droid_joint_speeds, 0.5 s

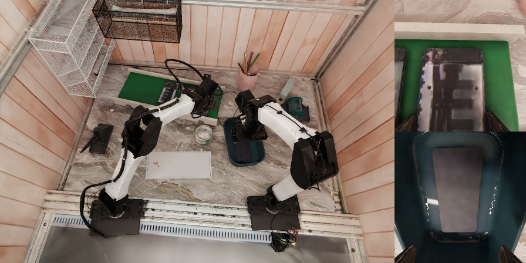R joints 21 89 64 -65 1 17, 247 -213 98, -1 0 -100, 6 -100 0, 86. L joints -42 135 109 -29 -15 -22, 469 -53 63, 58 -16 -80, -27 -96 0, 70. Camera -151 0 942, 46 -2 -89, -3 -100 0

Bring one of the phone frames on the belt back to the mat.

[0.00, 0.00, 0.00, 0.00, 0.00, 0.00, 0.07, 0.01, -0.14, 0.17, -0.27, 0.14, 0.16, 0.38]
